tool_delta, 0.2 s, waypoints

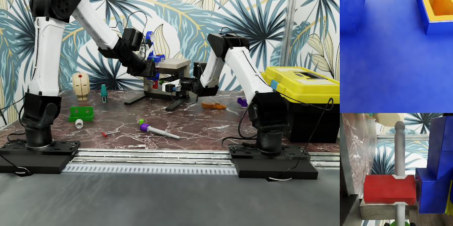R -31 260 1189, -93 -1 37, 1 -100 0, 17. L -84 212 1118, 37 48 80, 90 2 -43, 45. Camera 354, 0 32 95, 100 0 0

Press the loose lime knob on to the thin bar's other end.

R497499501502499501483 L485502457500492500501
